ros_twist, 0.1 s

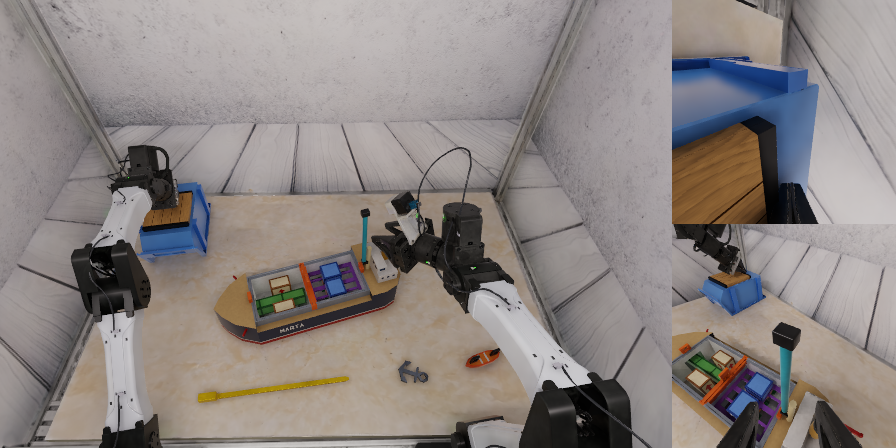R 368 -155 261, 66 67 -35, 72 -69 2, 43. L 652 402 127, 71 10 -70, 69 10 72, 0. Camera -136 -49 865, 66 -1 -75, -2 -100 -1

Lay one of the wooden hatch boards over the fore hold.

right_twist: {linear: {x: 0.000, y: 0.000, z: 0.000}, angular: {x: 0.00, y: 0.00, z: 0.00}}
right_gripper: {position: 0.043}
left_twist: {linear: {x: -0.002, y: -0.001, z: -0.038}, angular: {x: 0.00, y: 0.00, z: 0.00}}
left_gripper: {position: 0.000}
